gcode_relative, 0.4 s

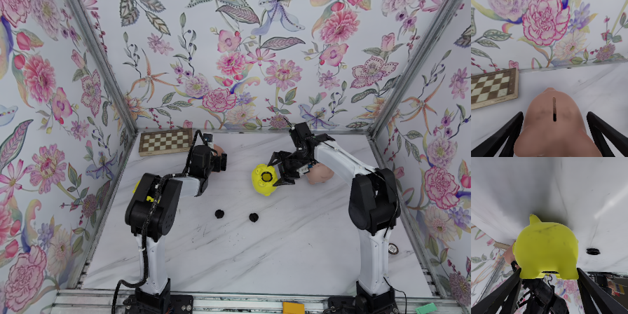R 426 -61 101, 8 58 -81, -95 -19 -23, 76. L 535 177 95, 91 -13 -40, -14 -99 0, 94. Camera -136 62 884, 64 2 -77, 1 -100 -1

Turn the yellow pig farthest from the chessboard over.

T1 G91 G1 X1.0 Y1.3 Z0.1 A0.2 B-0.6 C0.0 S69.6
T2 G91 G1 X0.0 Y0.0 Z0.0 A0.0 B0.0 C0.0 S93.4
